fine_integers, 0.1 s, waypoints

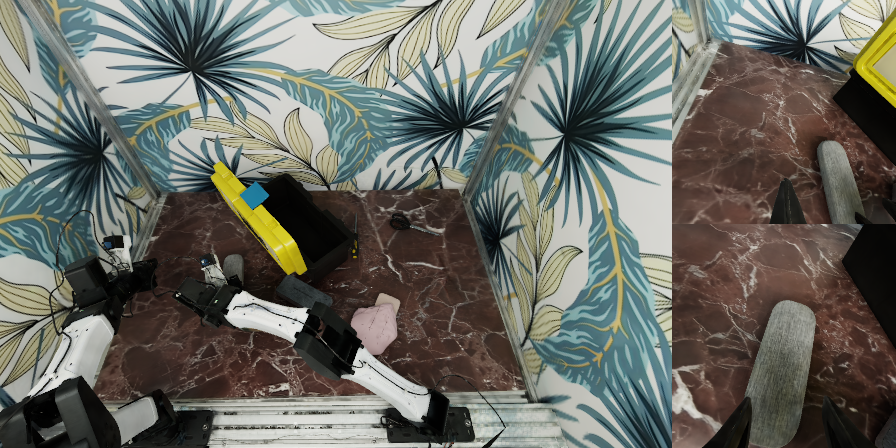R 338 211 81, 73 15 -67, 34 -92 17, 51. L 351 381 178, 86 -12 -50, 3 -96 29, 0. Camera -86 -82 925, 60 -1 -80, -1 -100 0
33758,21117,8069,27978,6086,12669,5121,35099,38133,17753,25204,2492,14138,0

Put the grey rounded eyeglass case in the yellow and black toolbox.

33792,21408,10265,29461,4774,13054,5158,34097,39486,16787,26234,2779,14405,0
